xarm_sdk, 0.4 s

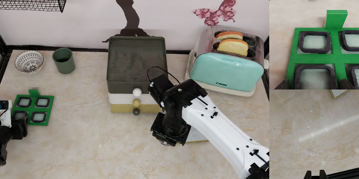R 278 -105 141, -10 8 -99, -43 -90 -3, 13. L 408 424 21, 84 -2 -54, -2 -100 0, 62. Camera 5 0 867, 54 -1 -84, 1 -100 2
right.set_servo_cartesian([278.2, -105.2, 141.4, -178.4, 6.9, -25.2])
right.set_gripper_position(115)
left.set_servo_cartesian([408.4, 424.2, 21.0, 179.5, -57.4, -0.9])
left.set_gripper_position(554)

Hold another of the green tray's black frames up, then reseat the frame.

right.set_servo_cartesian([268.6, -108.5, 135.0, -180.9, 9.4, -25.6])
right.set_gripper_position(0)
left.set_gripper_position(564)
